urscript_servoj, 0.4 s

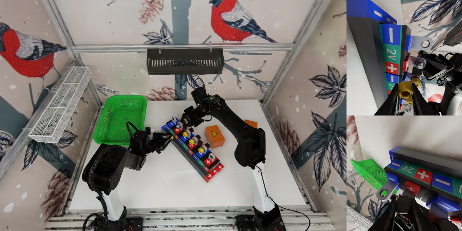R joints 28 134 130 -60 -26 79, 458 7 142, 15 56 -81, -68 -53 -50, 26. L joints -16 104 36 53 37 -85, 386 83 112, 57 -79 -22, 20 -13 97, 24. Camera -111 72 887, 64 -1 -77, -2 -100 0
servoj([0.4811, 2.3342, 2.2708, -1.0465, -0.4557, 1.3737]) # right
rq_move(181) # right
servoj([-0.2848, 1.8074, 0.6242, 0.9241, 0.6424, -1.4855]) # left
rq_move(189) # left

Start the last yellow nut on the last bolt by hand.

servoj([0.4847, 2.3416, 2.2784, -1.0484, -0.4626, 1.3713]) # right
rq_move(255) # right
servoj([-0.2764, 1.8757, 0.6770, 1.1041, 0.6448, -1.6912]) # left
rq_move(255) # left
